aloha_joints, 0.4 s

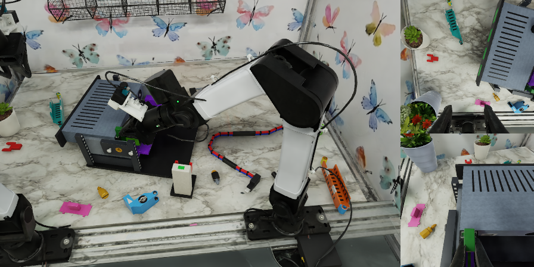R joints 50 96 50 12 -21 -14, 242 83 139, 22 83 -51, 97 -26 -1, 11. L joints 0 90 108 -92 0 -1, 297 303 301, 27 0 -96, 0 -100 0, 41. Camera -307 -70 685, 69 -6 -72, -10 -100 -1
[-0.003, 1.564, 1.884, -1.612, 0.007, -0.010, 0.43, 0.877, 1.675, 0.874, 0.206, -0.371, -0.238, 0.12]

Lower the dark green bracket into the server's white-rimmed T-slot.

[-0.003, 1.564, 1.884, -1.612, 0.007, -0.010, 0.42, 0.880, 1.697, 0.865, 0.206, -0.364, -0.240, 0.00]
